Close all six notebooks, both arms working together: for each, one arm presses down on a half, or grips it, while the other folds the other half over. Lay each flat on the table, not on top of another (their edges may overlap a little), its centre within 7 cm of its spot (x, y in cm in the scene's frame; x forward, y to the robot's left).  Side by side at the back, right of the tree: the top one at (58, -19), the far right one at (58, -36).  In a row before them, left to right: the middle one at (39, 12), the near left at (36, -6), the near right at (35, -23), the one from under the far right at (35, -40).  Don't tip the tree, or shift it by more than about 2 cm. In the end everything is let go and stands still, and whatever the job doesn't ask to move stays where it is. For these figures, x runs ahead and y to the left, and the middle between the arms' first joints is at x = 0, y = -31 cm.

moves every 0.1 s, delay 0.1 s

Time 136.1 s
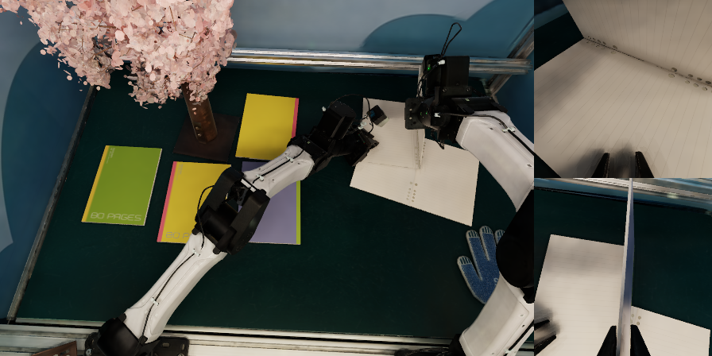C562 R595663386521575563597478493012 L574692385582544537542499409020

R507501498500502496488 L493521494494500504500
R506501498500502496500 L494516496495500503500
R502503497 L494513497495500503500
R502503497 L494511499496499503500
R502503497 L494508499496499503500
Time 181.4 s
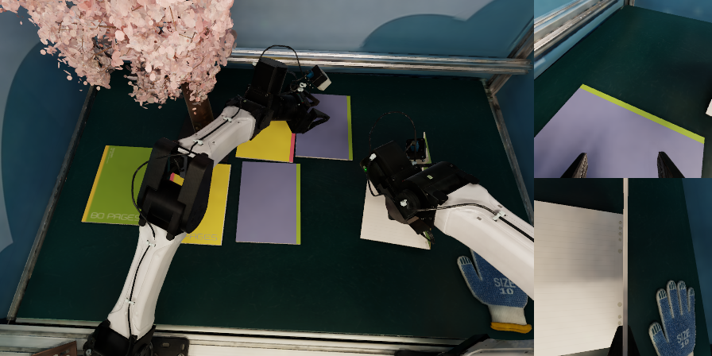C562 R582663326551576540586452483002 L538674395583546533539495408053

R477498480498497495499 L501498501
R477498485498497495499 L502498501
R471498494498497495499
R469497501498498495499
R469496505498498496499
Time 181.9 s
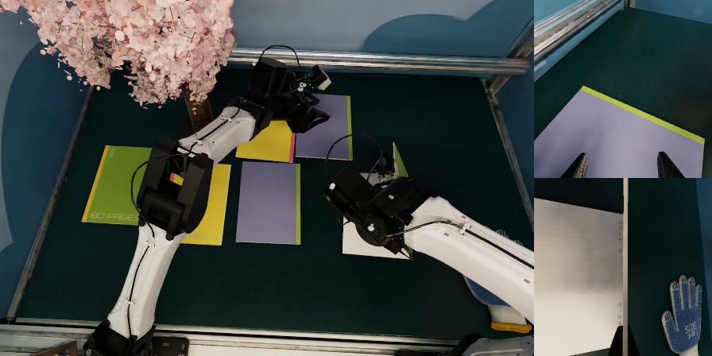C562 R568663323549575544586449491002 L538673395583545533539496408053

R469496507499497496499
R472496507498497496499
R479496506498498496499
R483497506498499496499
R488497505498500496499
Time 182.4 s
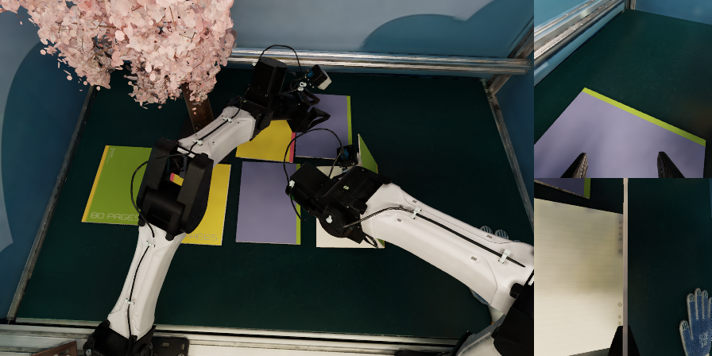C562 R555663328546575548586450496002 L538673395583544534539497408053

R490497504498500496499
R492498503498500496499
R495498502499500497499
R498498501499501497499
R501501500499501497499
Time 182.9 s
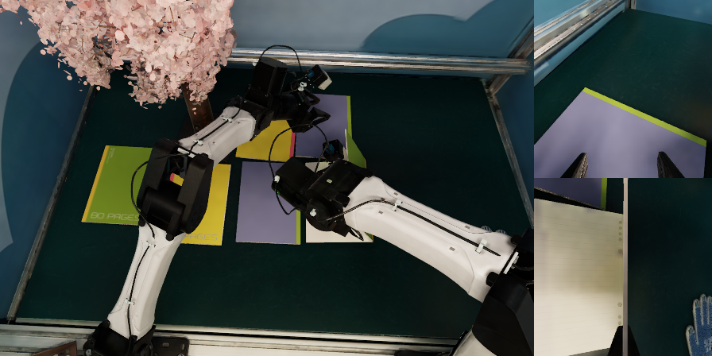C562 R550663331545575548586450497002 L538673395583545534539497408053

R502503500499501497499
R502506499499501497499
R503509499498501497499
R504509498498501496499
R505508497498501496499
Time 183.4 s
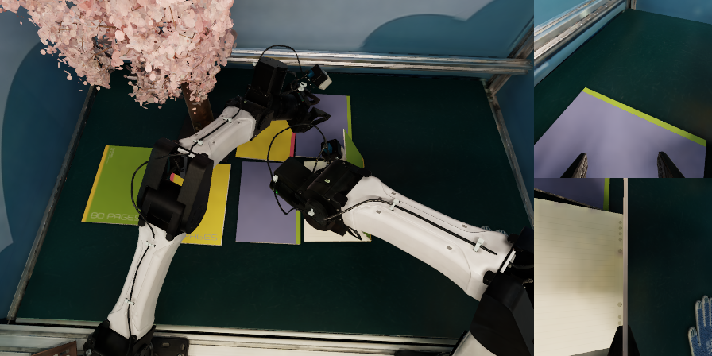C562 R549664331545575549587450497002 L538673395583545534539497408053

R506506497498501495499
R506505497498501495499
R506505497498501495499
R506505496498501495499
R505503497498501496499
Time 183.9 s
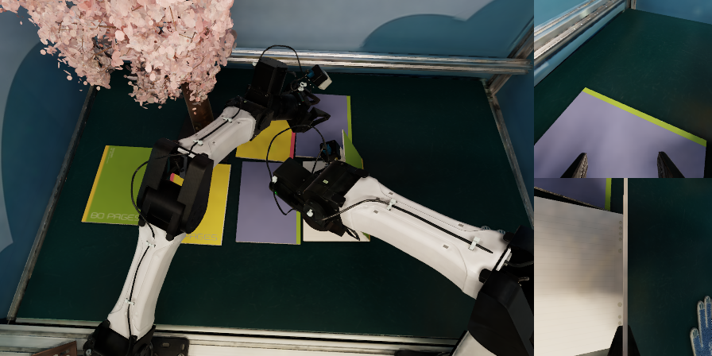C562 R549666331545575549586450497002 L538673395583545534539497408053

R505501497499501497499
R505499498
R504499498
R503499499
R502500499
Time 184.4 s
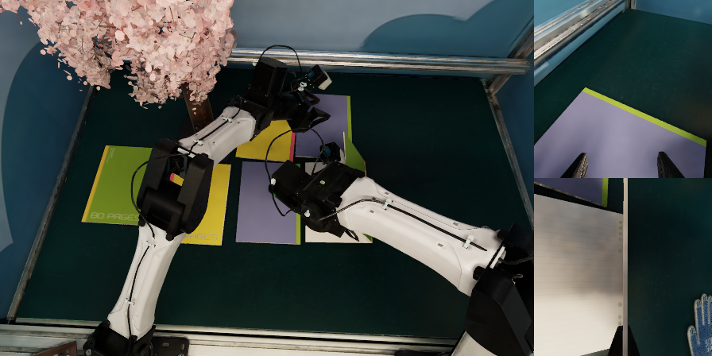C562 R550666331547574548585448497002 L538673395583545534539497408053

hold
hold
R500509500
R500518500
R500517500500500500514
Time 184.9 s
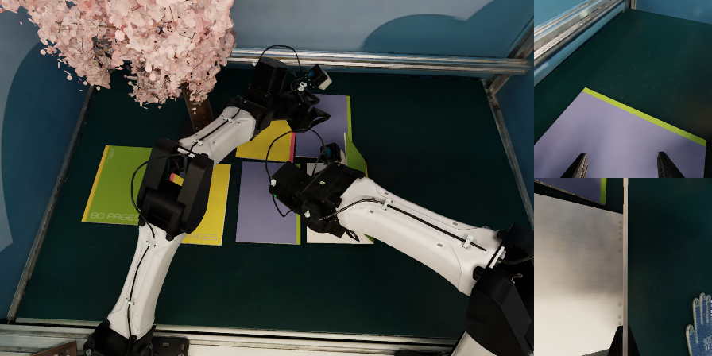C562 R551668330549574547584446497002 L538673395583545534539497408053

R498511502500500501510
R496504504501500502507
R495502503501500503500
R495502503
R495502502
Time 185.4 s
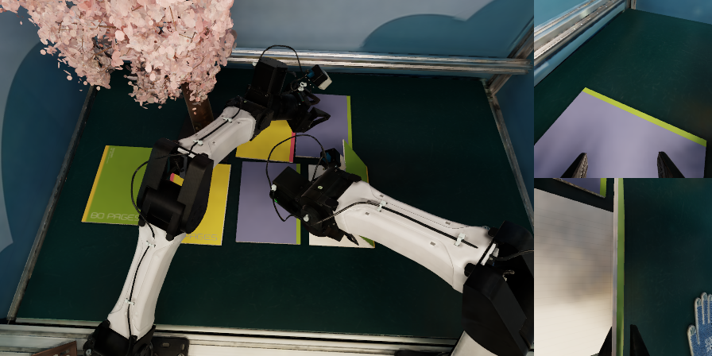C562 R551670330549573547584445497012 L538673395583545534539497408053

R496502502
R491505501500500504505
R487508500499500505505
R479516499499500507518
R472523499498500510515
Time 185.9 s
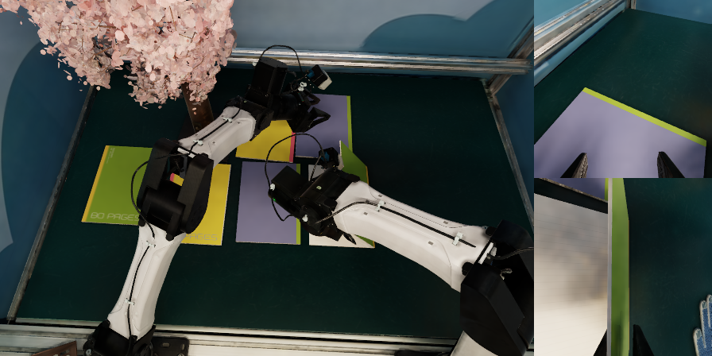C562 R549671331548573548585447496023 L538673395583545534539497408053

R469526498499500512524
R470525499499501513517
R477518499499501512509
R481517498498501510508
R484516498498501509508
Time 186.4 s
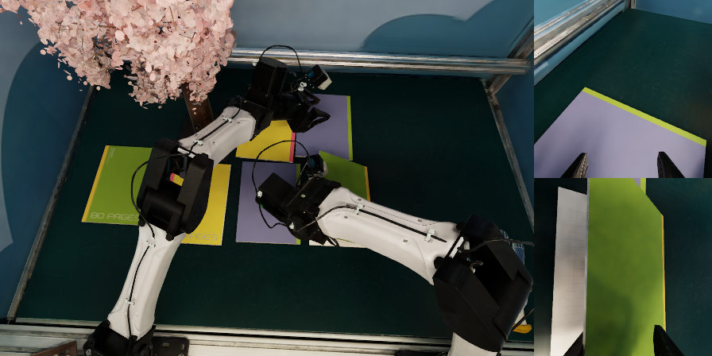C562 R541679332540577549590456496050 L538673395583545534539497408053

R486517496498500508505
R484508496498500506500
R481497495497500505500
R483494497498500504500
R487494497498501504500
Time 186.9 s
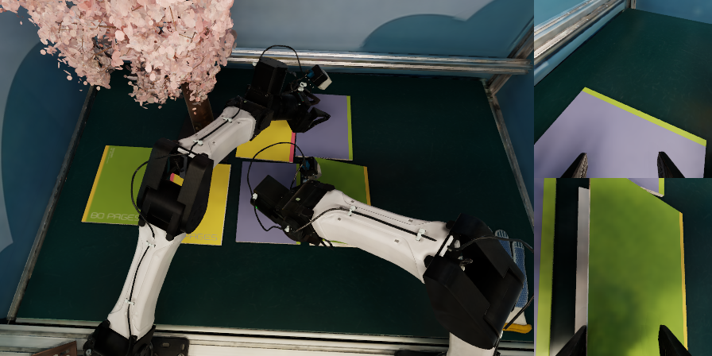C562 R536681332536579549592460496055 L538673395583545534539497408053

R495498496497501502500
R498500496497501502500
R496500497497500502500
R496500497497500502500
R496499498
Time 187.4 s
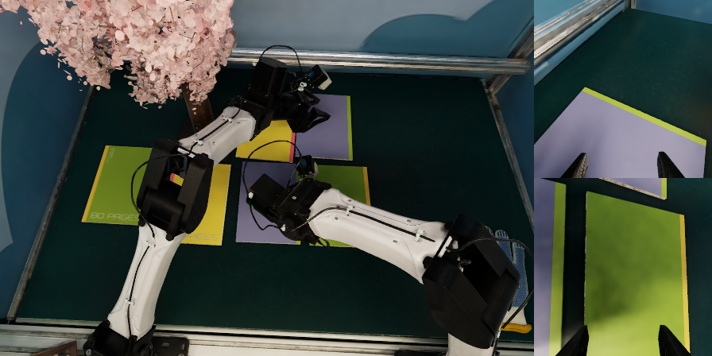C562 R535680331536580549592461496055 L538673395583545534539497408053

R497500498
R498501499
hold
hold
hold
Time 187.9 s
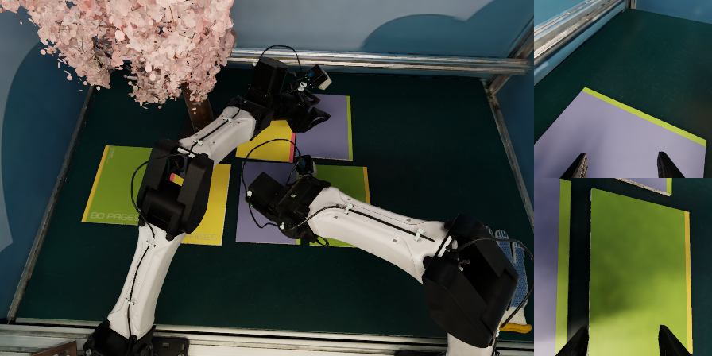C562 R534680331535581547593462497055 L538673395583545534539497408053

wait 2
R506499501497498502500 L495500494499497501500
R513499501493497503500 L491498487498494502500
R524496501491497505500 L485498476495491504500
R536490501491498506500 L483490472496490504500
R537484502493498507500 L484486474497491503500
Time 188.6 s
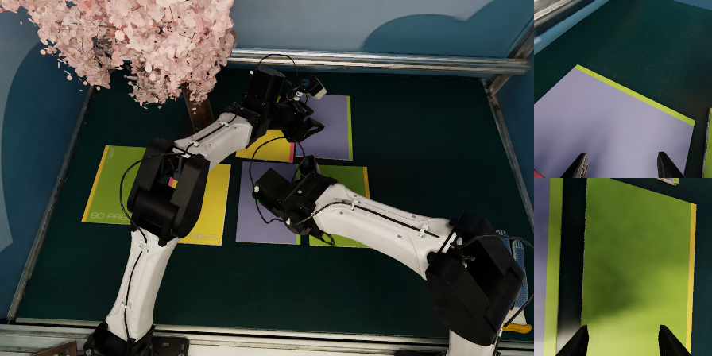C562 R540682331533586540593464500055 L533677386578553534544491411053

R535483500495498508500 L481488475497491503505
R534486497495497508500 L478494475496491504505
R537489493494497507500 L474501472493490505500
R528491495496497506500 L480501479495492504500
R528490493497497507506 L478501479494492505500
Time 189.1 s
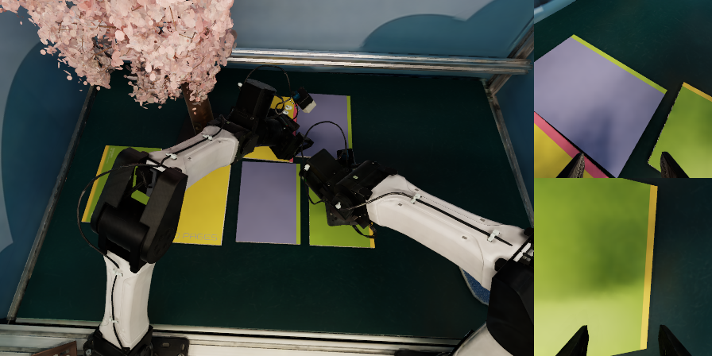C562 R556677330527591532596471501055 L524674373572560537553489416058

R529491490497497508506 L475502476494492505500
R536491487496498508500 L469505470492491506500
R529491491498498507500 L474504476493492505500
R526492488498497507500 L474503478493491505500
R527494482498496508500 L471504477493490506500
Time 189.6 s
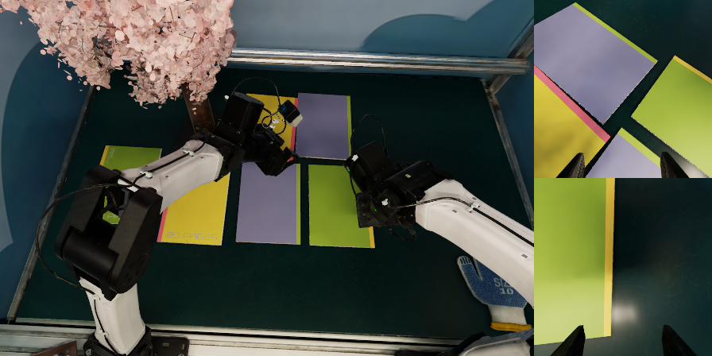C562 R567674326521594528598478501061 L516673363566566537559487420058

R533494478497496509500 L464507472492489507500
R527493483499496508500 L469506479493491506500
R523494481500495508500 L467505480493490506500
R523498476499495508500 L465507479493489506500
R528499471499495509500 L460509472491488507500
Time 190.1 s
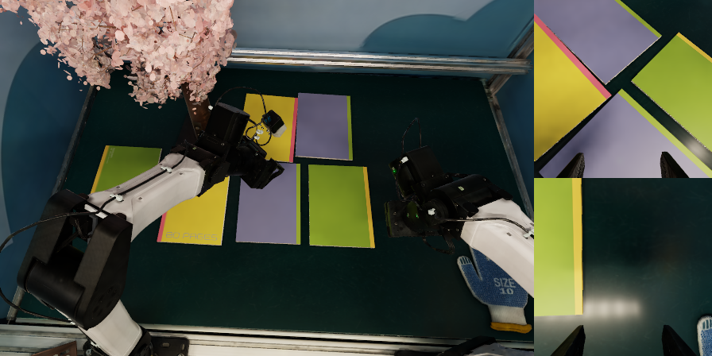C562 R579672318512596526599487501061 L505673353557572539567486427058

R522497477500496508500 L467507478493490506500
R517497477502495508500 L467506479493489506505
R515500475502494508500 L465508477493489506505
R518501471503495508500 L460510471491487507500
R513500477503496507500 L466508477492489506500
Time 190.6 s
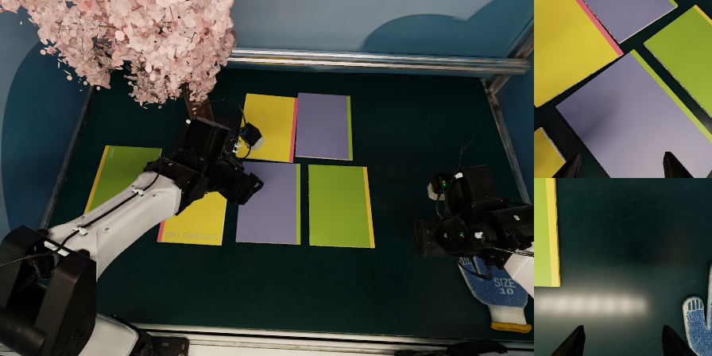C562 R590670309504596528600496500061 L492672343548578540576486436062

R511500482504498505500 L467507478492488507500
R511502485505500504500 L465508476492488507500
R515503485506503503500 L459510470490486508500
R511502488506502502500 L465509475491488507500
R504502494504500501500 L466509475491488507500
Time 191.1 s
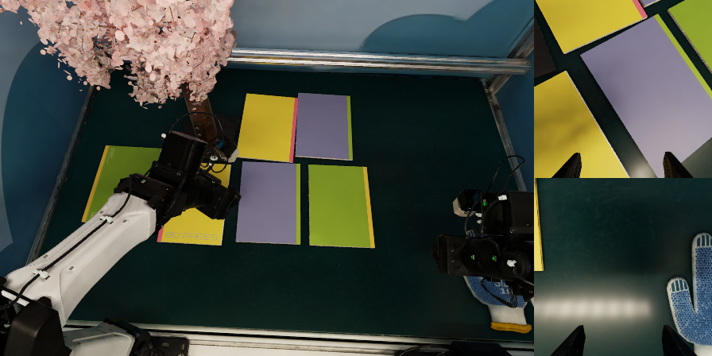C562 R596669302503594534600499494061 L480671334538583541584488447062

R499503498502498501500 L464510472491487507500
R498504499 L459511466489485508500
R498504499 L467509473491487506500
R498504499 L467509473491487507500
R498504499 L465510471490486507500
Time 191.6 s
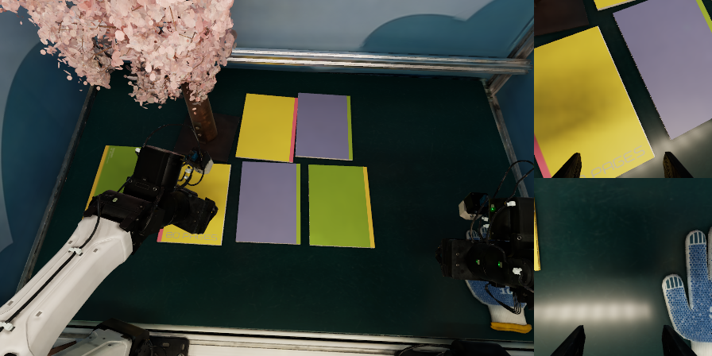C562 R596669302502594534600499494061 L469670326528587541591490459062

R498503500 L460510466489484508500
L458507464489482508500
R500498503503500501500 L461508464489482508500
R500498503 L464509466489484507500
L473510473490488506500
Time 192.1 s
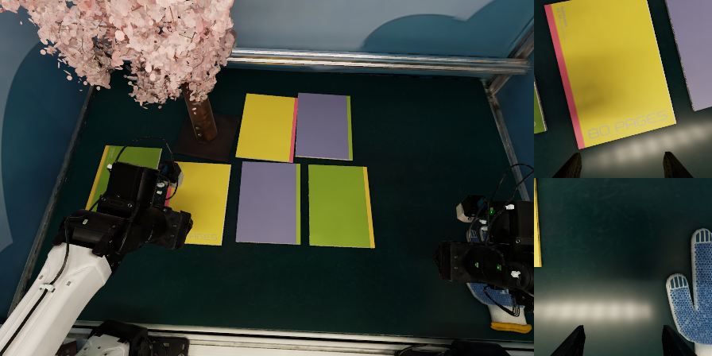C562 R596670302501594535600501496061 L455670316515590540597495477062

L477509477490489505500
L480509480491490505500
L481508481492490504500
L483507483493491504500
L485507485493492504500
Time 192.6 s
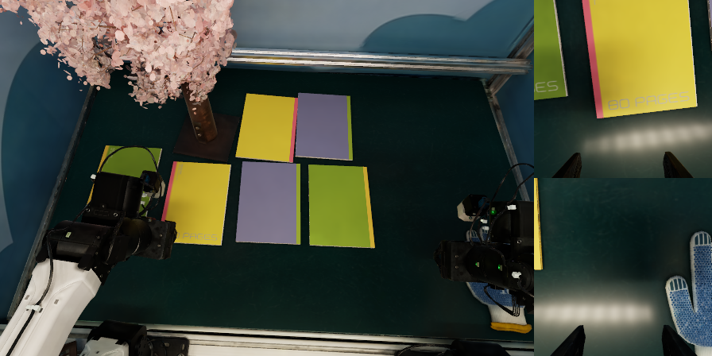C562 R596669302501593536600501496061 L449670311508592538599497486062

L486507486494493503500
L488507489494494503500
L489505491496494502500
L489503494497494502500
L488501495499493501500
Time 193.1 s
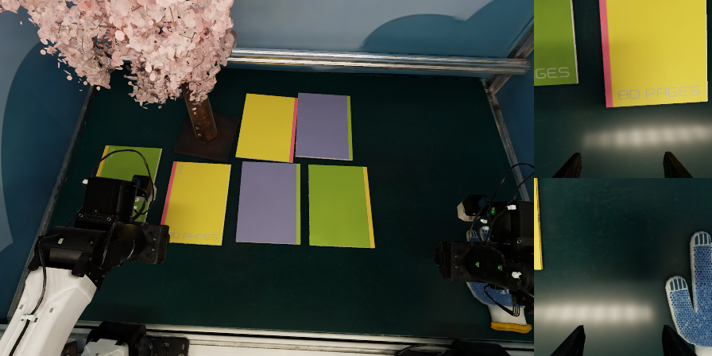C562 R596670302501593536600501496061 L446670308505593537600498491062

L490502495498494501500
L493504495497496501500
L495507495495497501500
L495507495495498501500
L496507495495498502500
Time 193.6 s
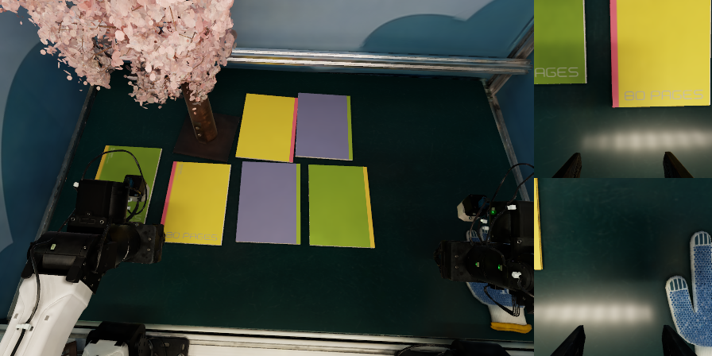C562 R596670302501593536600501496061 L444668308504592539600498495062

L496507496495498501500
L497506496496498501500
L497504497
L498502498
L499501499
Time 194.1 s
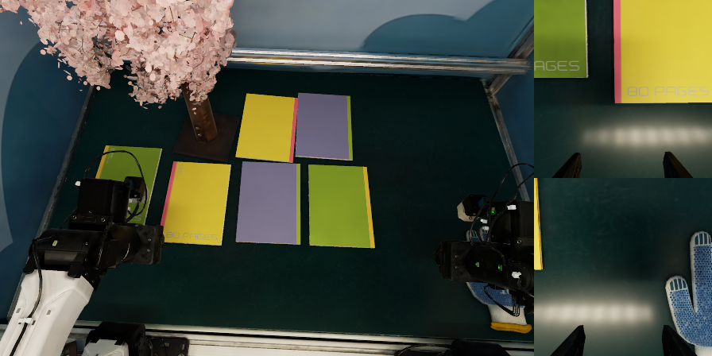C562 R596670302501593536600501496061 L444670307502593536600499496062

hold
hold
hold
hold
hold
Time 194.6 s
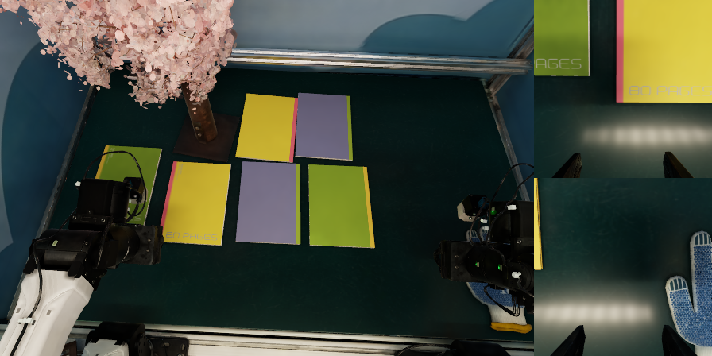C562 R596670302501593536600501496061 L443670307502593536600499497062

hold
hold
hold
hold
hold
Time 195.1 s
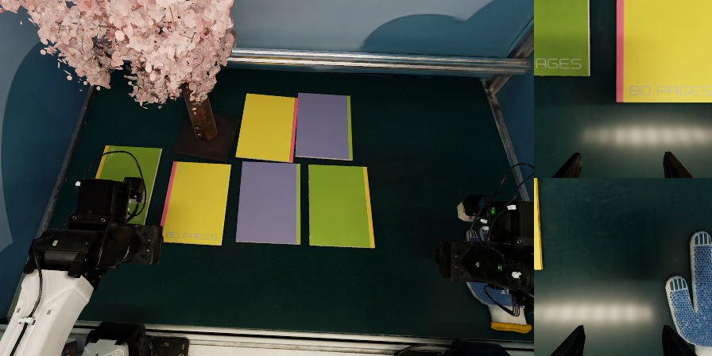C562 R596670302501593536600501496061 L443670307502593535600499497062

hold
hold
hold
hold
hold
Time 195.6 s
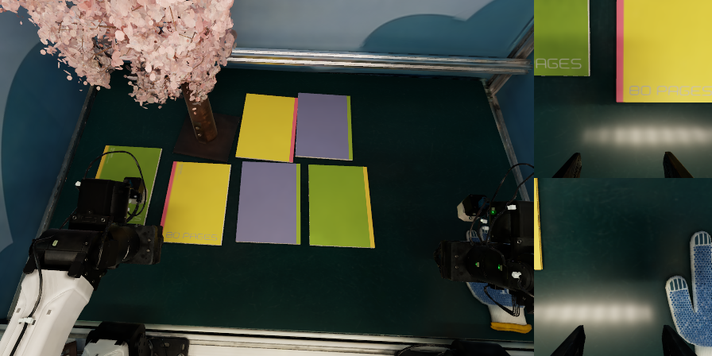C562 R596670302501593536600501496061 L443670307502593535600499497062

done
